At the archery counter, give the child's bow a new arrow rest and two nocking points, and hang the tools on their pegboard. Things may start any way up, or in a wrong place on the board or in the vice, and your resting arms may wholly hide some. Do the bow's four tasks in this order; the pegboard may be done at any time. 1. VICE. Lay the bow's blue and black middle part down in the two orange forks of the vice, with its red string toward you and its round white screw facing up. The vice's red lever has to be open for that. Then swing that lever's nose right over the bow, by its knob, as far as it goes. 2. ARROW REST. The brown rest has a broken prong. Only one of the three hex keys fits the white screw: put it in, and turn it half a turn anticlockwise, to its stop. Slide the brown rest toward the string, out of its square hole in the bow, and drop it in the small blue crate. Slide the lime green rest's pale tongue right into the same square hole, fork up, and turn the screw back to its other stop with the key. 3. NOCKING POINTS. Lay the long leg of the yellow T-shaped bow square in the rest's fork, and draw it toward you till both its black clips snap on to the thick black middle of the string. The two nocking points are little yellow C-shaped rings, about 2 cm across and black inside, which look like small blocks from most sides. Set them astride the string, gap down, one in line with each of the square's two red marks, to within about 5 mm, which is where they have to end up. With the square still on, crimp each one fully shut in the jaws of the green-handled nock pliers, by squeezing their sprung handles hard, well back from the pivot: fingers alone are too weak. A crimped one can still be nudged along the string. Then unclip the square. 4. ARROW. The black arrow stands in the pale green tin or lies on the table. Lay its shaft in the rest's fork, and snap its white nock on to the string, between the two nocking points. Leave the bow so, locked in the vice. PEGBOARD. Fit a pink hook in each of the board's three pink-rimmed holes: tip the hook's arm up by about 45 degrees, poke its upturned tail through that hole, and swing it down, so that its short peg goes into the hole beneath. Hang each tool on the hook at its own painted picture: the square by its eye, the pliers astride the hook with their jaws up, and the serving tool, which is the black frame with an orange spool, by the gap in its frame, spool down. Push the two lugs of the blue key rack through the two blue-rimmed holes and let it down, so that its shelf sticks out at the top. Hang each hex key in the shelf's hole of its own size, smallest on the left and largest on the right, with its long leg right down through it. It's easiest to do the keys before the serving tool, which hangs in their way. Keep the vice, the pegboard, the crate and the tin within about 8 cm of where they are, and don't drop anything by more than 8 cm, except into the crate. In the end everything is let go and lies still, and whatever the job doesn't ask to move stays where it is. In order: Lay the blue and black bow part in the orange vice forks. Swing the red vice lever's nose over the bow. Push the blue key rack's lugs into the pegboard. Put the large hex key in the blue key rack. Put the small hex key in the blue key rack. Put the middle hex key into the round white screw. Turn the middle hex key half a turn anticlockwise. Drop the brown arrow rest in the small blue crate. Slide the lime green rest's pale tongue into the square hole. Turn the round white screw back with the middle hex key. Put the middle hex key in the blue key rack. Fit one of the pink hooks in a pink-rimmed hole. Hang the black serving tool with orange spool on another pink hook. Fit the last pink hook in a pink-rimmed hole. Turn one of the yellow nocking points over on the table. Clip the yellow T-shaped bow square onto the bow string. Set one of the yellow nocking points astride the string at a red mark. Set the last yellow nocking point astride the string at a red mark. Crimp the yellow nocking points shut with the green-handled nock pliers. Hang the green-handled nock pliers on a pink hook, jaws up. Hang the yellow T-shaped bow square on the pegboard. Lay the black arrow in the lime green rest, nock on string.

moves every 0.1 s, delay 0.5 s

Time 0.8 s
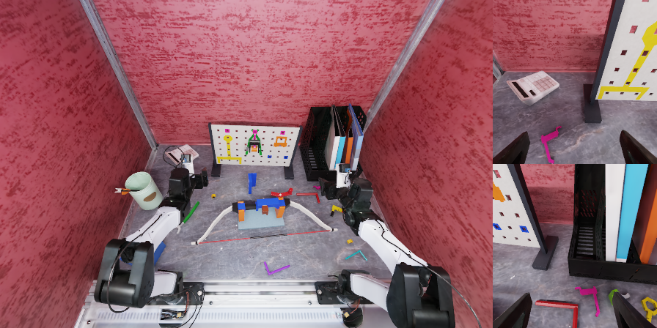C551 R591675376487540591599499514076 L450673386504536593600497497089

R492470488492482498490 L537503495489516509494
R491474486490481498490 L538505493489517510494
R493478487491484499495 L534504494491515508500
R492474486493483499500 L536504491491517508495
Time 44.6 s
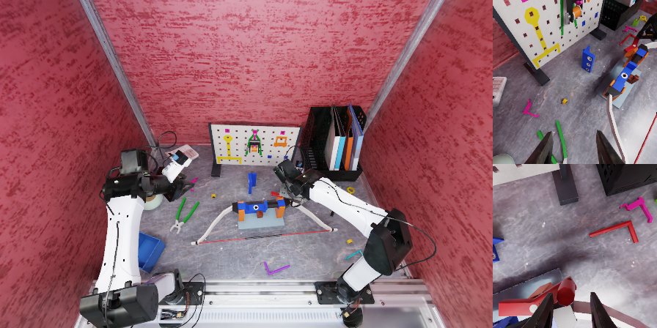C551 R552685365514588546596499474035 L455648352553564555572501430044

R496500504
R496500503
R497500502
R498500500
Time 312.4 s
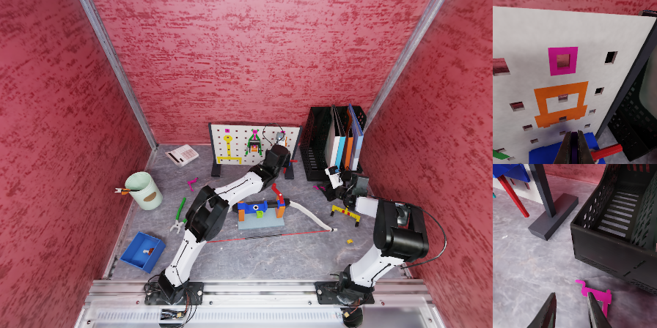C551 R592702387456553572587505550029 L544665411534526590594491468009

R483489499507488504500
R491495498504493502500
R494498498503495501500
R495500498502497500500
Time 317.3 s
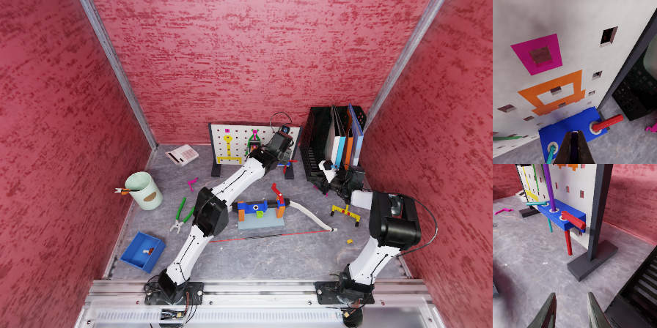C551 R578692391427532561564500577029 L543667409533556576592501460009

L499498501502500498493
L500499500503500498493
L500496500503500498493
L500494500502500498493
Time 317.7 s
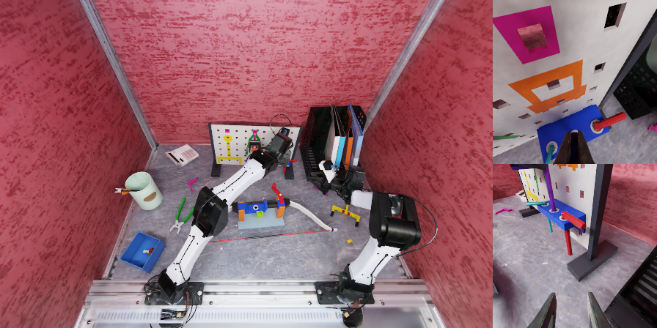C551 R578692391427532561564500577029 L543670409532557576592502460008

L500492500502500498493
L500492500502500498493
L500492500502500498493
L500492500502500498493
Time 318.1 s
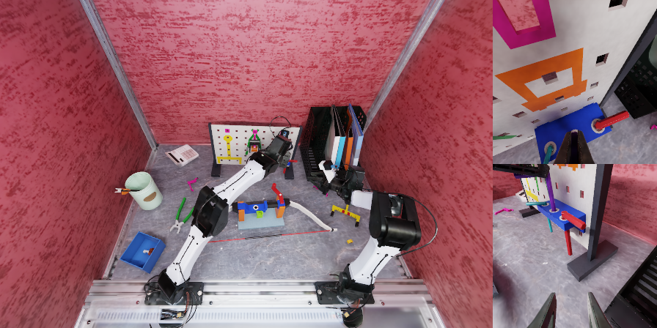C551 R578692391427532561564500577029 L543672409532557576591502460008

L500492500502500498493
L500493500
L501493500
L501493500
L501493500
L500494500
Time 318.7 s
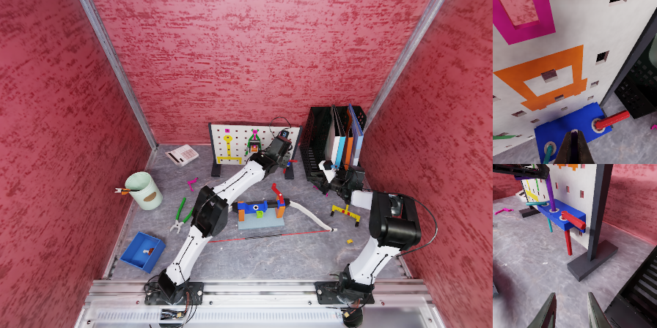C551 R578692391427532561564500577029 L543673409532556576591502460008

L500494500
L500495500
L500495500
L500495500
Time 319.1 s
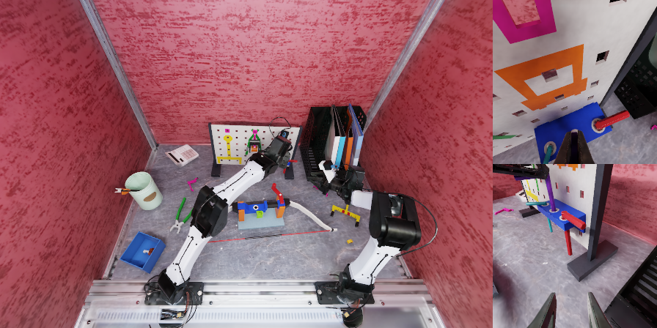C551 R578692391427532561564500577029 L543672409533556576591502460008

L501495500
L502495500
L502496500
L501496500
L501496501
L501496500
L501496500
L501497500
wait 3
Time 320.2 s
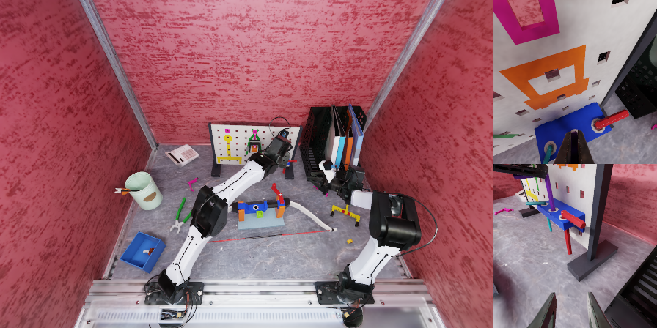C551 R578692391427532561564500577029 L542672409532556576592502460008

L501502501
L501502501
L501501501
L501502501
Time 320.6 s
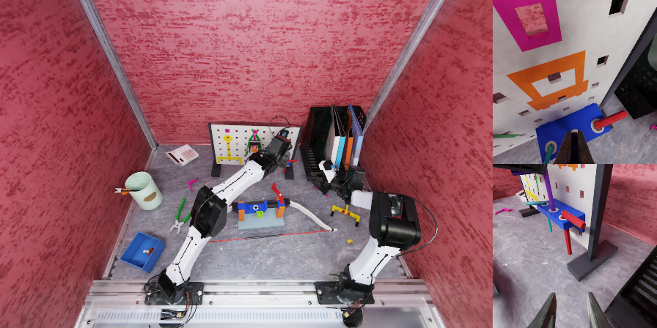C551 R578692391427532561564500577029 L542671409532556577592502460008

L501501501
L501501501
L502508501500499499493
L502513502
L501519502499499498493
L501523504498498498493
L501525503498498498493
L502524503497498498493
L502522502
L502520502
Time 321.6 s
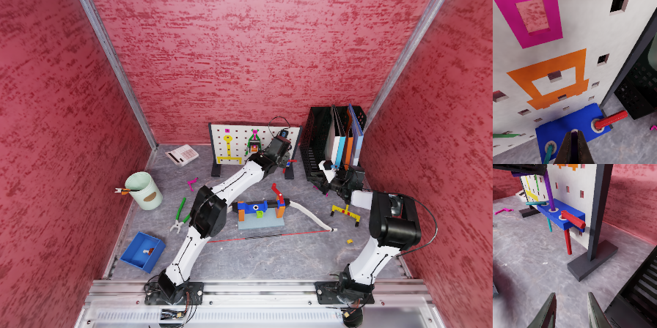C551 R578692391427532561564500577029 L542672409533555577592502460008

L503522502
L503523502
L502521502
L502521502
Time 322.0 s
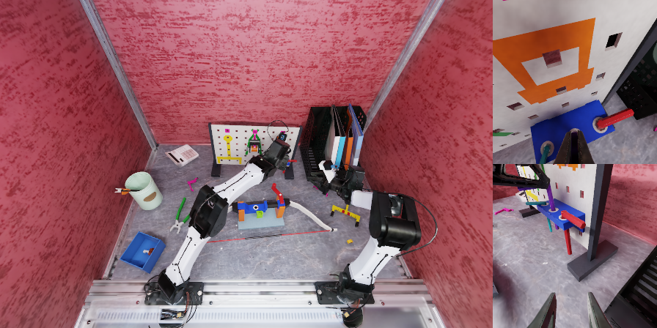C551 R578692391427532561564500577029 L542676409532555577592500461008

L503521502
L503522502
L502522502
L502521502
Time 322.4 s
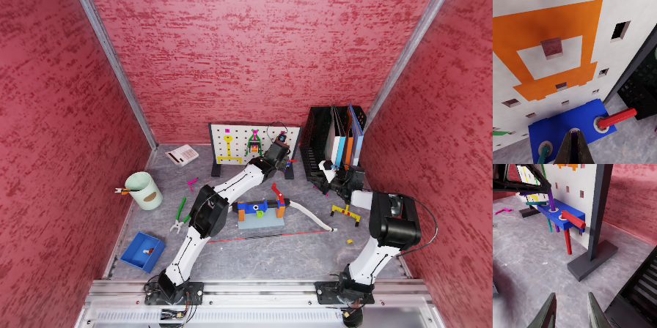C551 R578692391427532561564500577029 L542678409532555577593499462008

L502519502
L502518502
L502518502
L502518502
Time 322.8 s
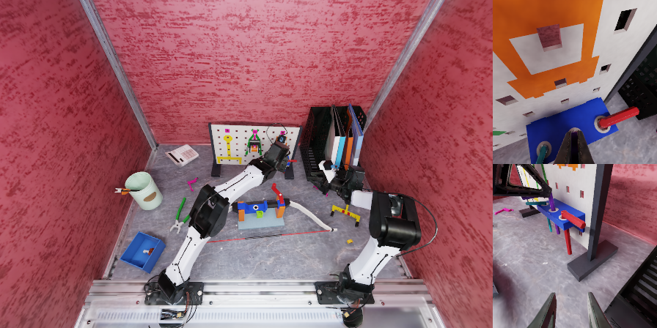C551 R578692391427532561564500577029 L542679409532555577593499462008

L502517502
L502516502
L502515502
L501513502
L501505501
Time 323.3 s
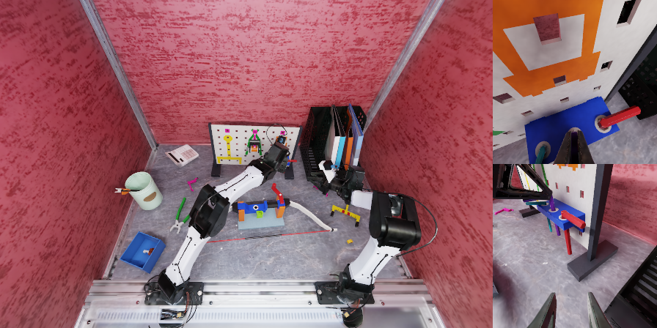C551 R578692391427532561564500577029 L542680409532555577593499462008

hold
L500496501
L500496501
L500496501
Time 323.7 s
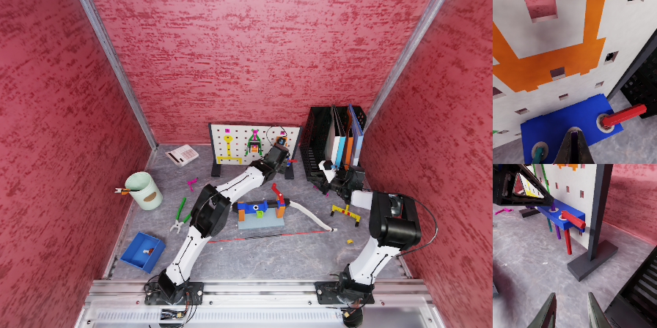C551 R578692391427532561564500577029 L542684409532556576593499462008

L501496500
L500496501
L500496501
L500496501
L501496500
L500497500
L500496500500500499514
L501497500500500499512
L501497500500500499509
L500497501
L500497501
L500497501
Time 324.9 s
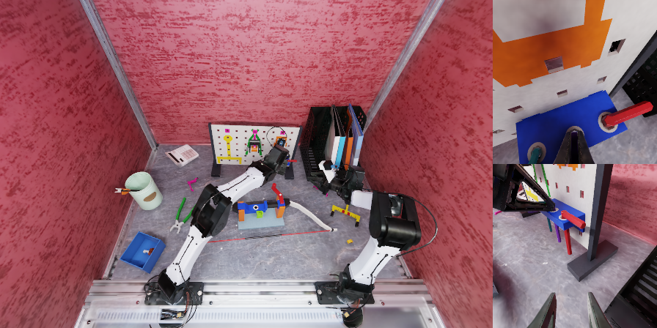C551 R578692391427532561564500577029 L542685409531557576593499462009

L500497501
L500497501
L500497501
hold
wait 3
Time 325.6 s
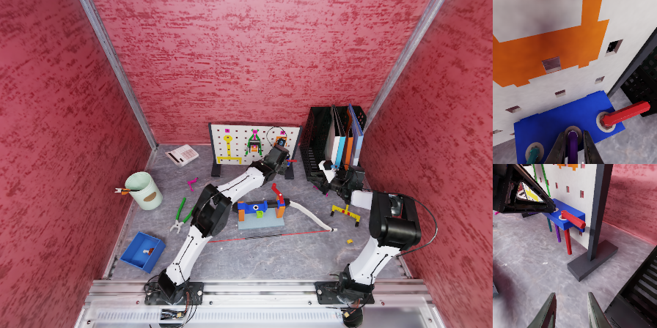C551 R578692391427532561564500577029 L543685409532557575592498462020

R510506498496506498500 L499496500
R520513495492513496500 L499491500
R527518492488518494500 L498485494
R531518491487521493500 L497481487
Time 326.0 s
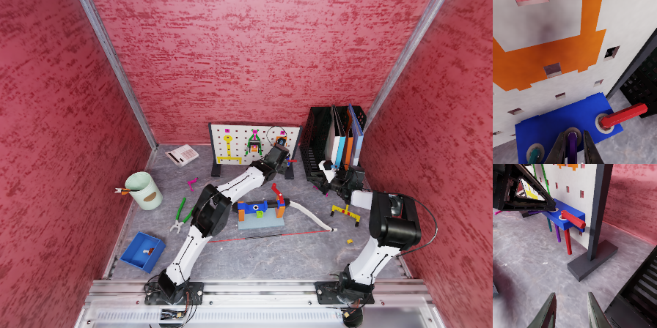C551 R578692391427532561564500577029 L543684409533557576592498462020

R534514493488523492500 L488479476499499500500
R535516492488523492500 L481472466499498499500
R527512494490518495500 L484471472500498498500
R525510495491516495500 L481473473501496496500
R524509495492516495500 L476484473499494496500
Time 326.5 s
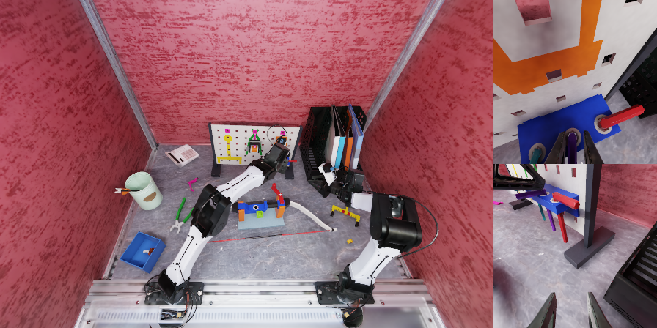C551 R581697389434539564571503570029 L543683409532557575592498462020

R525509493492516495500 L467496468496492497500
R526510492491517495500 L463490475498490495500
R527510492491517495500 L459483481501488494500
R526510492491517495500 L457480486502488494500
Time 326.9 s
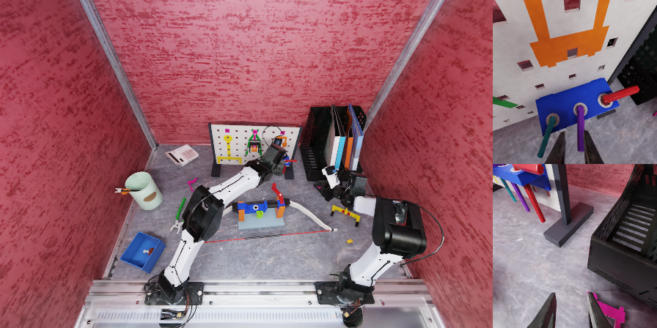C551 R588702387450551570583504556029 L537678403531559574593496464020

R526510491491517495500 L452481496504486495500
R525509492492517495500 L450484503505486495500
R525509491492517495500 L450488505506485496500
R519505493494513496500 L465490503505489497500
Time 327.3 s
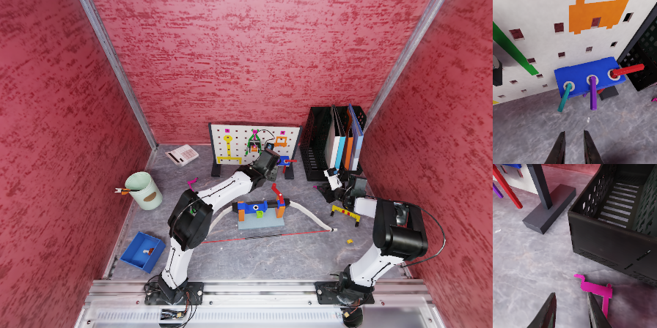C551 R594707386463559571590503544029 L528679393528564572595493470020

R514500495496509497500 L467493504505490498500
R509497497499506499500 L464495505506490499500
R506495498500504499500 L455499506505488499500
R504494499 L464496506505490499500
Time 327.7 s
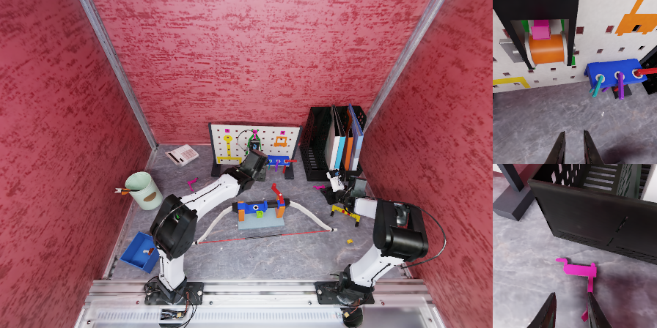C551 R600711384476567570595502531029 L514676391521562575598489481020

R504493499 L466498506505490500504
R503494500 L466502504505491500500
R502497499 L459508503504489501500
L466504503504491501500
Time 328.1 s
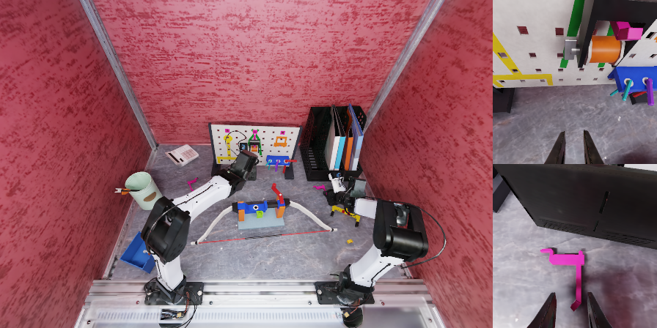C551 R603713383483571568597500524029 L503677392515561578599488491020

L468504503504491501500
L468506501504492501500
L461512500502491502500
L468507500502492502500
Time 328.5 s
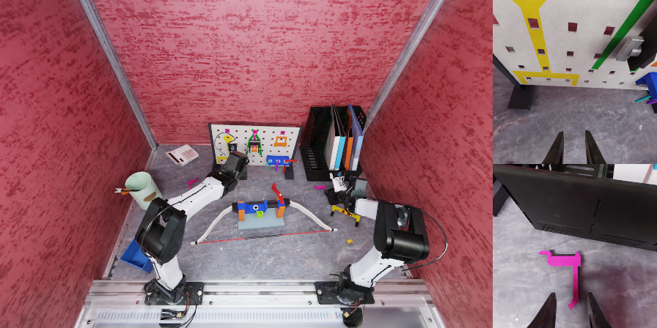C551 R604711383485570570598499522029 L492680394507561579599489500023

L470507499502493503500
L470511498502493503500
L463519495501492503500
L469513496501493503500
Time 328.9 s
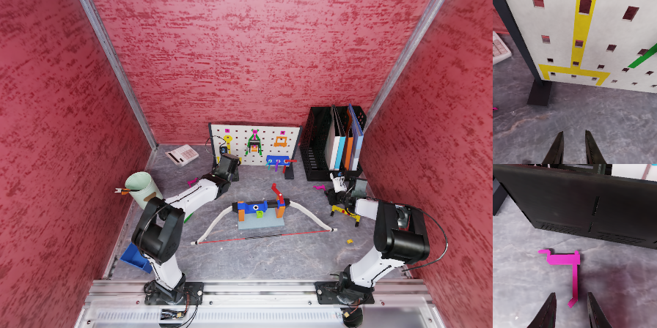C551 R604712383485571569598500522029 L482686395500562578599491508023

L470512496501493503500
L470512496501493503500
L463520494499492504500
L469516494499493504500
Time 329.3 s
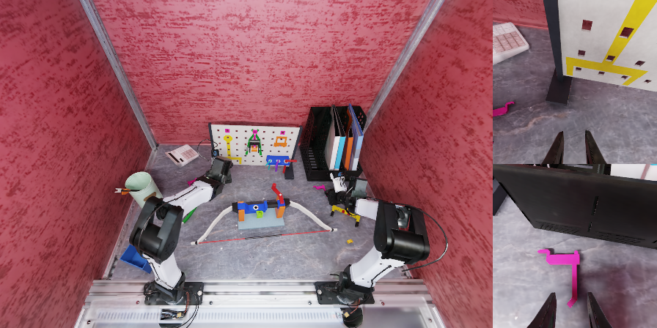C551 R604712383485571569598500521029 L472691395493564577599492515023

L470516493499493504500
L469519492499493504500
L463525490497492504500
L468521491497493504500
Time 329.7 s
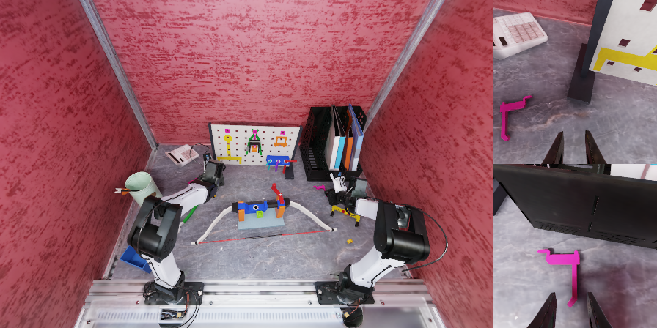C551 R604712383485571569598500521029 L463697394487565575597494523023

L473518492498495504500
L477516493498496504500
L477516492498496504500
L479514493498496504500
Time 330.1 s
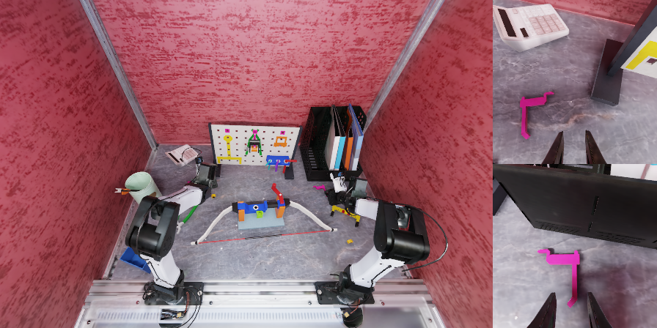C551 R604712383485571569598500521029 L453701392481567572595495530023

L484513492498497503500
L487513493498498503500
L487513493498498503500
L488513493498498503500
